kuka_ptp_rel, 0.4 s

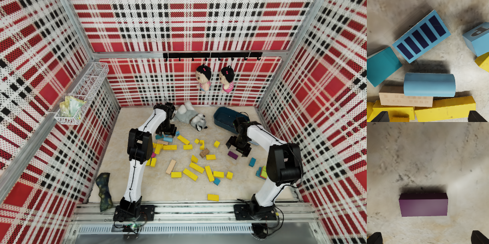R joints 7 101 72 -61 0 45, 314 -265 67, -1 0 -100, -62 -78 0, 82. L joints -19 134 121 -77 1 -9, 430 160 69, -1 0 -100, -16 -99 0, 74. Camera -119 52 888, 63 0 -78, 0 -100 -1

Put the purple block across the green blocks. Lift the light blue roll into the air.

R: PTP_REL {A1 0.78, A2 2.93, A3 -5.57, A4 10.06, A5 0.23, A6 -0.60}
R: GRIP(81.7)
L: PTP_REL {A1 0.03, A2 1.18, A3 -6.31, A4 8.42, A5 0.02, A6 1.45}
L: GRIP(74.7)
